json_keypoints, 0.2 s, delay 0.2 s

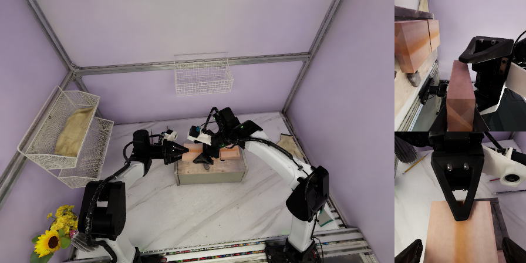R 360 36 247, 8 76 -64, 99 -11 -1, 91. L 364 82 237, -7 -100 -3, 2 -3 100, 21. Camera -50 55 882, 63 -4 -78, -8 -100 -2
{"right": {"points": [350.1, -55.5, 323.7, 304.2, 42.5, 247.7, 414.8, 29.8, 246.0]}, "left": {"points": [372.0, 201.3, 241.0, 364.0, 80.9, 257.5, 363.1, 82.3, 216.9]}}

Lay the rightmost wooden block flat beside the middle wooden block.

{"right": {"points": [349.6, -55.4, 323.4, 332.6, 39.4, 247.1, 385.5, 33.3, 246.2]}, "left": {"points": [372.4, 201.4, 241.1, 364.5, 81.4, 247.2, 364.0, 82.1, 227.2]}}
